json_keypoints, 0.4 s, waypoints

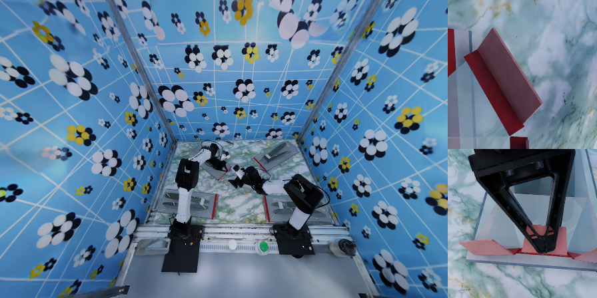R 322 12 86, 52 71 -47, 81 -59 -1, 90. L 382 63 63, -16 -65 -75, -50 -60 63, 1. Camera -135 45 915, 65 3 -76, 1 -100 -4
{"right": {"points": [260.2, -73.4, 142.6, 277.8, 44.7, 86.5, 366.4, -20.1, 85.2]}, "left": {"points": [401.5, 140.6, 152.6, 376.6, 56.9, 69.7, 387.3, 69.5, 56.4]}}

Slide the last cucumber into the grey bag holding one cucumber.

{"right": {"points": [192.5, -143.1, 186.4, 219.9, -47.4, 99.8, 290.3, -131.5, 98.7]}, "left": {"points": [377.7, 106.3, 161.4, 394.6, 62.1, 50.7, 406.7, 77.8, 48.1]}}
